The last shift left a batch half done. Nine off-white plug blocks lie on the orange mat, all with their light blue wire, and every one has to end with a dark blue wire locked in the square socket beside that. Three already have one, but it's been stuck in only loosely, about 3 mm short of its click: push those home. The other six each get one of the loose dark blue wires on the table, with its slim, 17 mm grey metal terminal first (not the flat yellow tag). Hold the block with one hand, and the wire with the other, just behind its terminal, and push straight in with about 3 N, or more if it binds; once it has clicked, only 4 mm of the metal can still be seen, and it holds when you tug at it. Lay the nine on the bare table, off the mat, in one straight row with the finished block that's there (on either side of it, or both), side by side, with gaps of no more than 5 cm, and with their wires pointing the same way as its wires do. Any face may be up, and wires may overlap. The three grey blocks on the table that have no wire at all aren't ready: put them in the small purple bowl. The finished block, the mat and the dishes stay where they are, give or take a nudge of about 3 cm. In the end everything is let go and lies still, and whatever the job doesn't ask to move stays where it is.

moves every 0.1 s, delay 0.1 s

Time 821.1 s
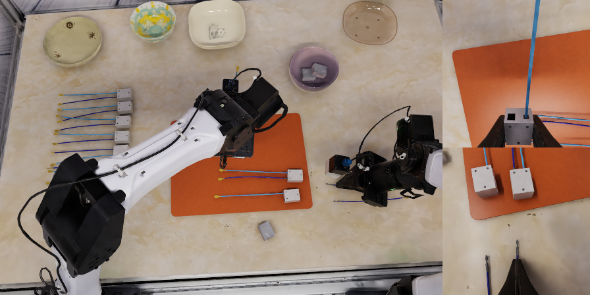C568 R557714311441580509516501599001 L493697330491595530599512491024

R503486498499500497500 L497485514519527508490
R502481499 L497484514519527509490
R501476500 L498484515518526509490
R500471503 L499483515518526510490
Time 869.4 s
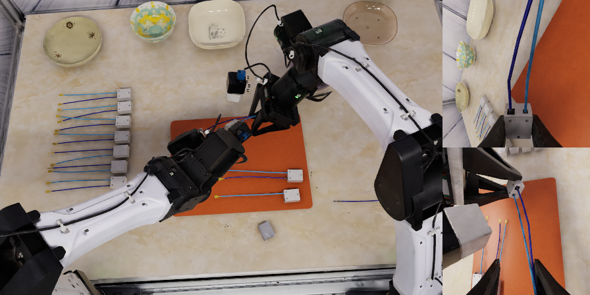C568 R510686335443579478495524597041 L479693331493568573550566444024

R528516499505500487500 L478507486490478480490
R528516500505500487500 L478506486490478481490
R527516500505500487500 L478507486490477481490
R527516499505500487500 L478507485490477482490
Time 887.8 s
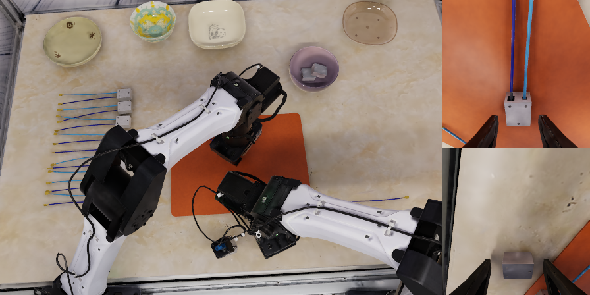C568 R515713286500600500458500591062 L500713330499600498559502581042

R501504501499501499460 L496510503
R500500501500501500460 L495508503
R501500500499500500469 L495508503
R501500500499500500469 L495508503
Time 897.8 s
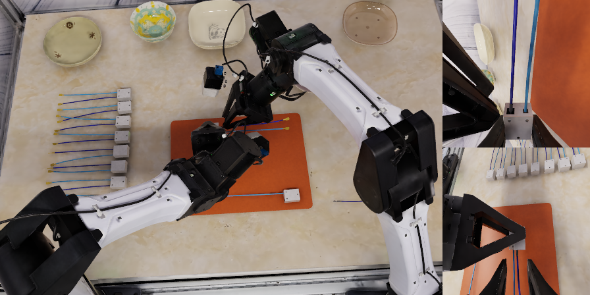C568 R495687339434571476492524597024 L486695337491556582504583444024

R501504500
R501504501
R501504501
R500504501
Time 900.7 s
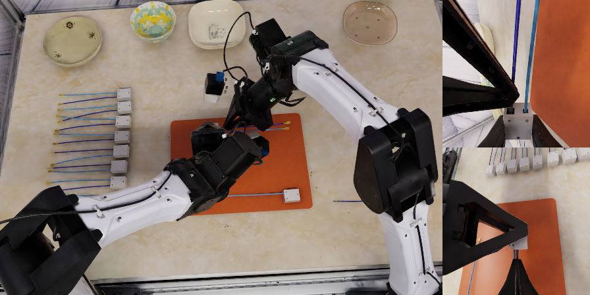C568 R496692338435571475492526596001 L486695337491556582504583444024

hold
hold
R498500501500499495500
R496499502500497491500
R493497503501497493500 L505498500500501498490
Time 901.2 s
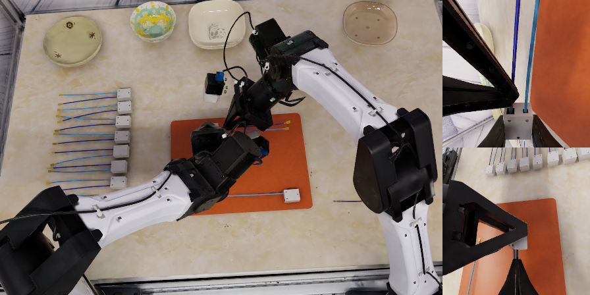C568 R496692338435572474492528596001 L486695337491556582504583444024

R492496501503497496500 L510497500500502497490
R490495500504498500500 L516496500500504494490
R487493500505497502500 L521495500501505492490
R487493500505497502500 L520494500501505492490
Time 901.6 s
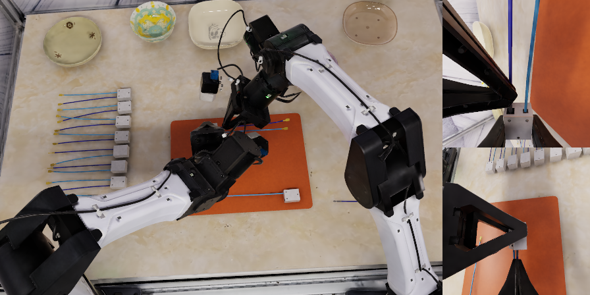C568 R495692338439574472492529595001 L485695337490557582503582443024

R487493500505497502500 L520494500501505492490
R487493500504497502500 L520494500501505492490
R487493500505497502500 L520494501501505492490
R487493500504498503500 L520494501501505492490
R490494500503499503500 L519495500501505493490
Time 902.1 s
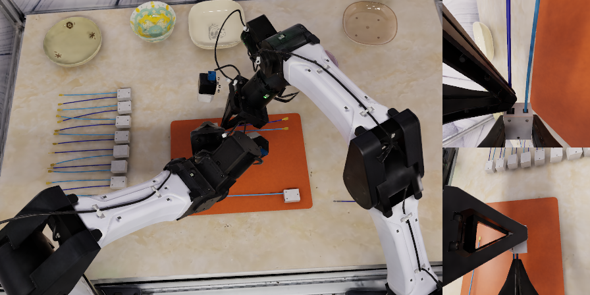C568 R494691338440575473491528596001 L485695337490557582503582443024

R495495501502499502500 L514495501501503494490
R498497502502500501500 L510497501501502496490
R500498502501500500500 L507497501501502497490
R502499502501501499500 L504498501501501498490
R504500503 L501499501501500499490
R506501503501501498500 L498500501501499501490
R508502503500502497500 L495500501
R508502503500502497500 L496500501
R508502503501502497500 L496501501
R508502503501502497500 L496500501
R508502503500502497500 L496500501
R508502503500502497500 L496500501
R507502503501502497500 L496501501
R507502503500502497500 L496500501
R507502503500501497500 L496500501
R507501503500501497500 L496500501
R506501503 L496500501
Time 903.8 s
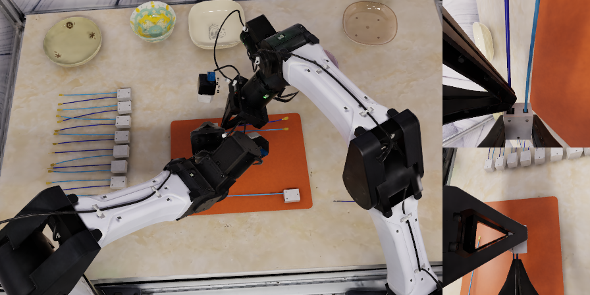C568 R495691338441576473491527596001 L485695337491557582504582443024

R505501502 L495500500
R505502502 L495501500
R504502502 L495501500500498503490
R503502501 L494501500499498503490
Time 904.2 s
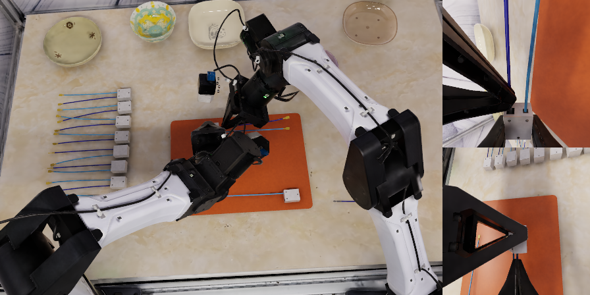C568 R495691338441576473492527596001 L486695337492556582504583444024

R502502500 L495501499499498503490
R502502500 L495501499499498503490
R502502500 L494501499499498503490
R502502500 L494501499499498503490
R502502500 L495501499499499503490
R502502500 L495502499
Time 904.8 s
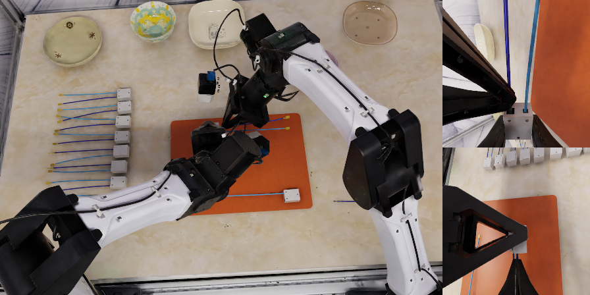C568 R495691338441577474492527596001 L486695337492556582504583444024

R502503500 L495502499
R502503500 L495502499
R502502501 L496502499
R502502501 L496502499
R502502501 L497502499
R501502501 L497501500
R501502501 L498501500
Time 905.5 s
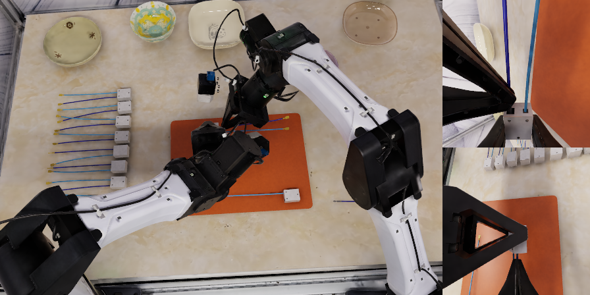C568 R495691338441576473491527596001 L486695337491557582503582443024

hold
hold
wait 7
R500500500501500500514 L501500499500500499490
R498499500501500501513 L503500499
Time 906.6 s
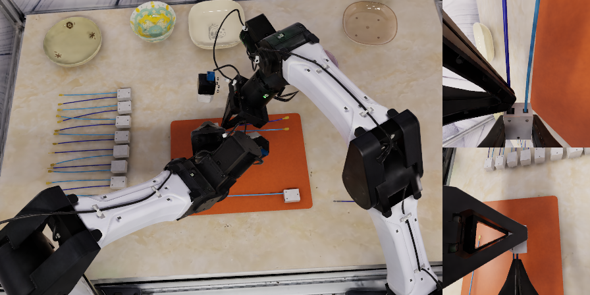C568 R495691338441576473491527596002 L485695337491557582503582443024

R498499499500500501509 L503500500
R494497494498499503500 L508500500500502496490
R501484495498499503500 L509500501500502495490
R510472498497499504500 L510500501500502495490
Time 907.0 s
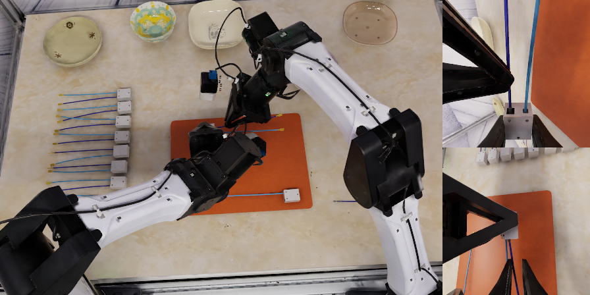C568 R497692340443579476494524597013 L483695337487556582501583444024

R512467500498498504500 L510500501500502494490
R512475492498497502530 L505501497497498487490
R509488480497496499530 L500501493495493481490
R508498472497496497516 L495501488494489476490
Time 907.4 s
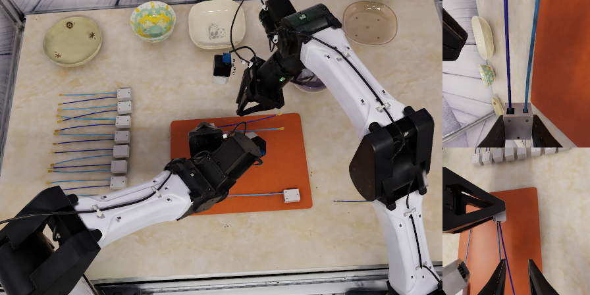C568 R504687346443580480497522597034 L483695337487556582504582444024

R507494472500495497500 L491499486493486474490
R506483478504496499500 L489499486492484473490
R504476483508496500500 L488501486491483473490
R504478484508496500500 L487503484490482474490
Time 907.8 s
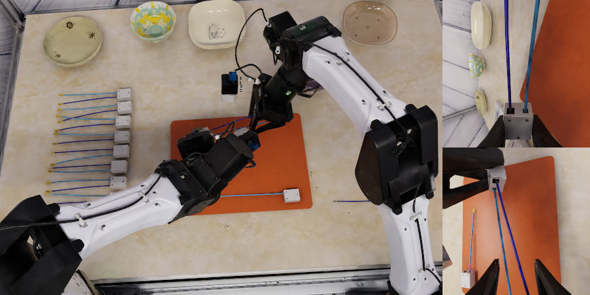C568 R510694340452584475498527596042 L480694333489562578529577443025

R506483484507496499500 L486505483490482474490
R506486484506496499500 L486504483490481475490
R507487484505496499500 L486504483490481475490
R508486484506497499500 L487504483490480476490
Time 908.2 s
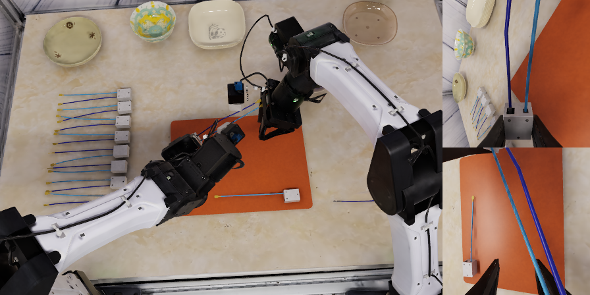C568 R515695336459589478498523597042 L475694329489568572555564447025

R508486485506497499500 L487504483490480476490
R507486484506497498500 L487505483489479477490
R506486485506496498500 L487505482489479477490
R505488483506496498500 L487504482489478478490
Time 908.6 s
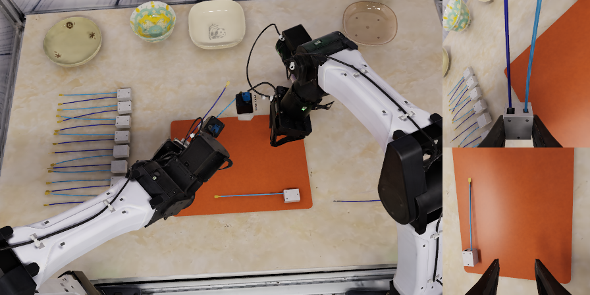C568 R521697334466592481499520598042 L471694325490575566577548457025

R503489482506496499500 L487505481490478478490
R501490480506497499500 L486504481490478479490
R499490480506497499500 L486505481489477480490
R496491478506497498500 L486504481489477481490
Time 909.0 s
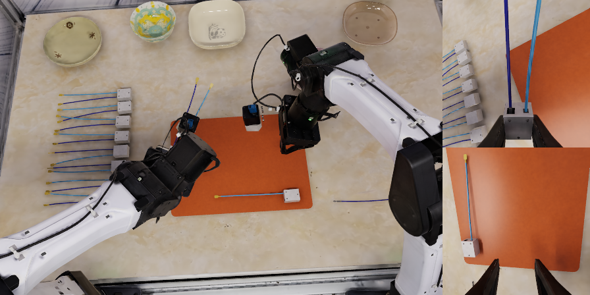C568 R527699330474595484499516599042 L466694321491580559592529474024

R494492477505497498500 L487504481489477481490
R490492475505497498500 L487504481489476482490
R490493475505498498500 L486505480489476482490
R491494475505498498500 L486505480489476483490
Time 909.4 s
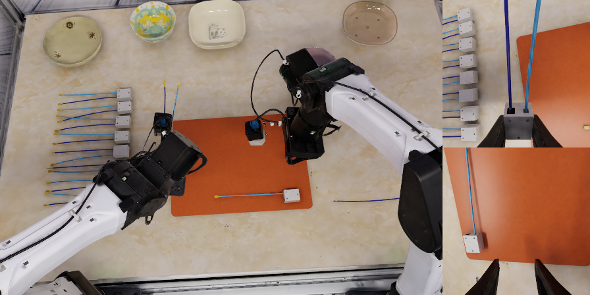C568 R529701325482598487498512599042 L461694316492585551599512495024

R491494475505498498500 L486505480489476483490
R491495475505499498500 L487504480489475484490
R491495474505499498500 L487505479488475485490
R491495474504499498500 L487505479488475485490
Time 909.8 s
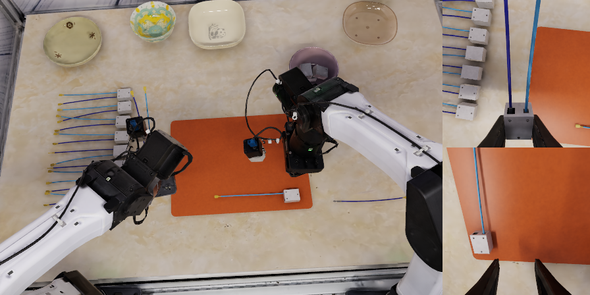C568 R531704319490599491498509600042 L457694312493590544598498520024

R492496475504499498500 L486505478488474486490
R492497475504499498500 L486504478488474487490
R493498474504499498500 L487504478488474487490
R493497474504499498500 L486504478488474488490
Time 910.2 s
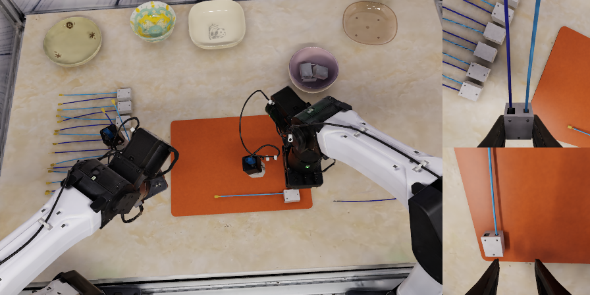C568 R532707313498600494497506600042 L452695308494593536589488545024

R493497474504500498500 L487504477488474488490
R492495481503500500500 L487504477488474489490
R491493486502500502500 L487505476488474489490
R490491491502500504500 L486505476488473490490
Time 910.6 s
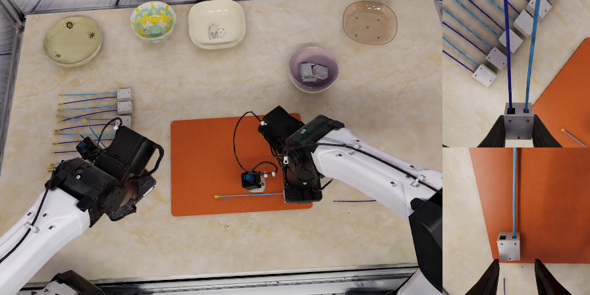C568 R533709308505600498497502600042 L448694304495596528572484567024

R490490491501500505500 L486504476488473491490
R490490489500499505500 L487504476487473492490
R489490489500499506500 L488504476487473492490
R490492490499499505500 L488503476487473492490
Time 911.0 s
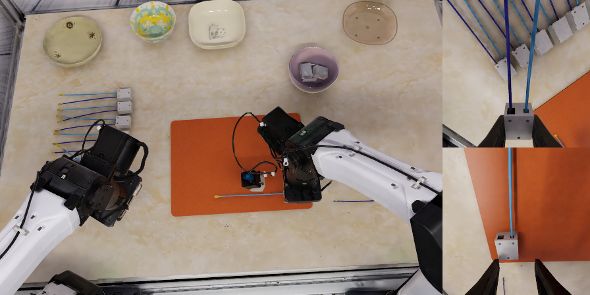C568 R532708308505600500497500600042 L443695300496598520550485585024

R493496492498499504500 L488502476487473493490
R497500494498500502500 L488501475487472493490
R499501496 L488501475487472494490
R500500497 L488500475488472494490
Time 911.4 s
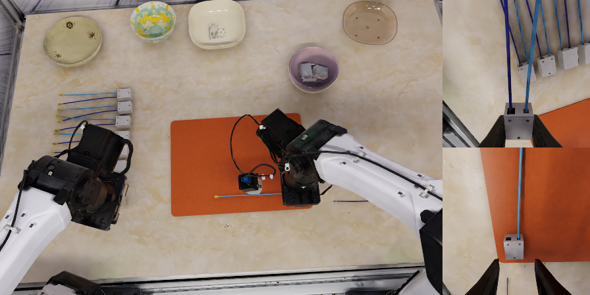C568 R530706306501600500497500600042 L438695296497599511523490597024

L489500475488472495490
L496515479490482496490
L502530483492491496490
L506540486493498496490
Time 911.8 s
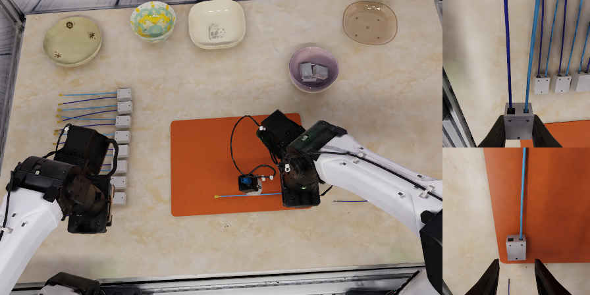C568 R530706305500600499497501600042 L434697292497600503499497600024

L508534494496500496490
L509527503499501496490
L508522507500500496490
L508517505500500496490
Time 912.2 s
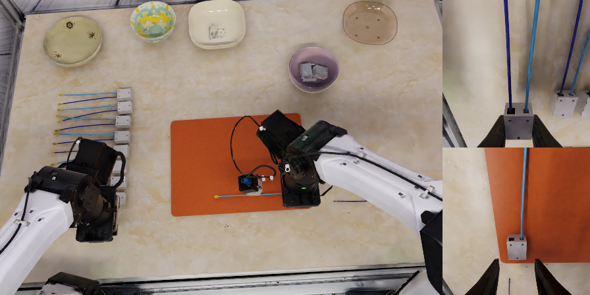C568 R530706305501600499497501600042 L434708289497600499498501600024

L507514505499500496490
L506511505499500496490
L505510504498500496490
L505509503497501497490
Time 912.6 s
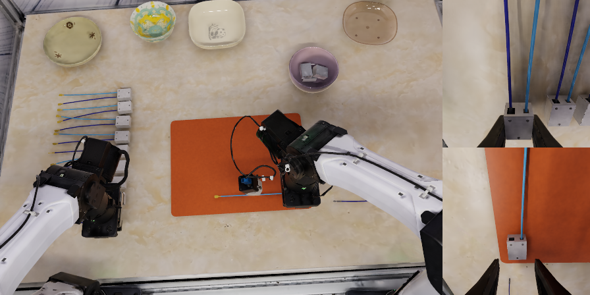C568 R530706305501600499497501600042 L435711293498600501498499600024

L505508503497501497490
L505507502497501497490
L504506503498501496490
L504505503498501496490
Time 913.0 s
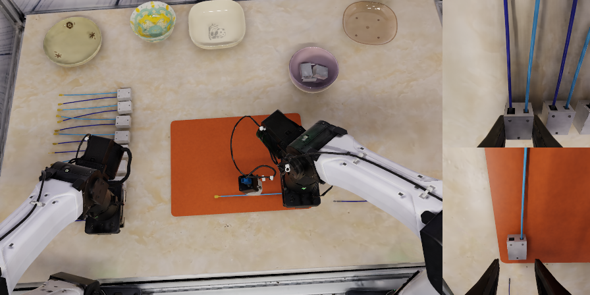C568 R530706305501600499497501600042 L435714294497600501498499600024

L504504501498501497490
L505502499497502497490
L505501498498501497490
L505501497497501497490
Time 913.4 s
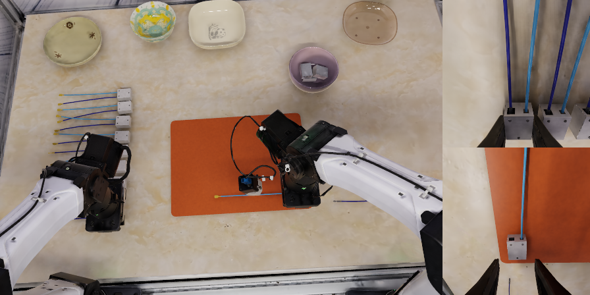C568 R530706305501600499497501600042 L435715295498600501497499600024

L505500497497501497490
L505500497497501497490
L504500497498501497490
L503499498498501498490
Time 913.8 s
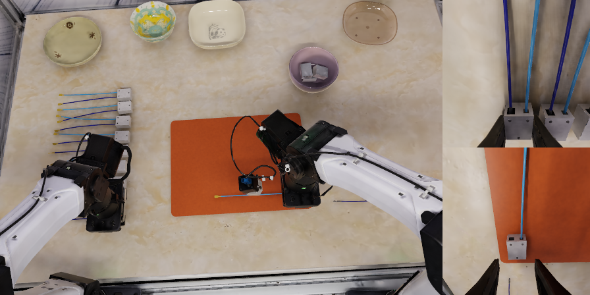C568 R530706305501600499497501600042 L436715295499600500498500600024

L502499499
hold
hold
L499500497
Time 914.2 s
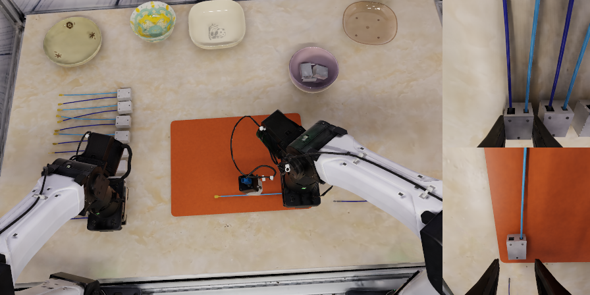C568 R530706305501600499497501600042 L436715295501600499498501600024

L499500498
hold
hold
hold
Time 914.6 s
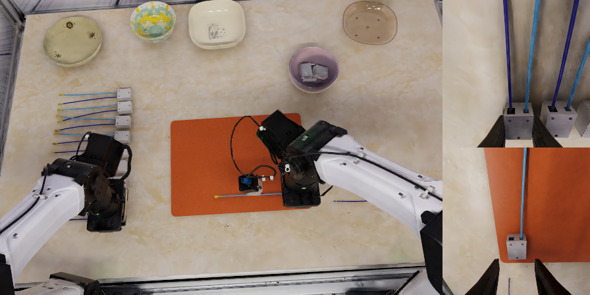C568 R530706305501600499497501600042 L436715295501600498499502600024

hold
R499508501500497500500 L499500500501500500514
R499516501499495500500 L499501500501500500509
R499520501499495500500 L499501500501500500508
R500524500499496500500
R501524499498497499500 L500495500
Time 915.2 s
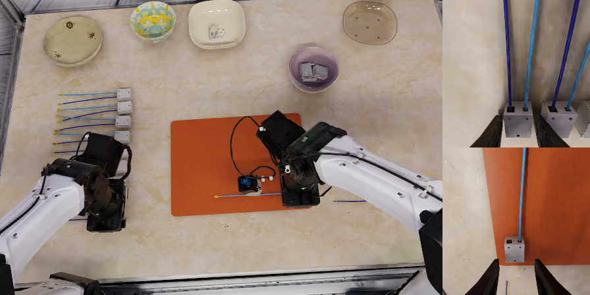C568 R530708306500600500495500600042 L436715295501600498498502600033

R501522499 L500489500
R500517499 L499481500
R501515499 L500474500
R501513498 L500467500
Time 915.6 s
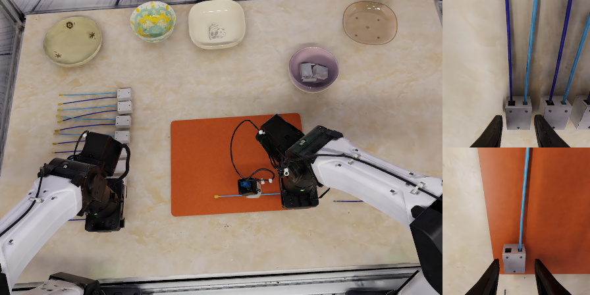C568 R530711306500600501494499600042 L436712295501600500498500600033

R502513497 L499463498
R502512497497499499500 L498473495
R503512496497499498500 L498486493497500501500
R502510497498499499477 L498496492496500501500
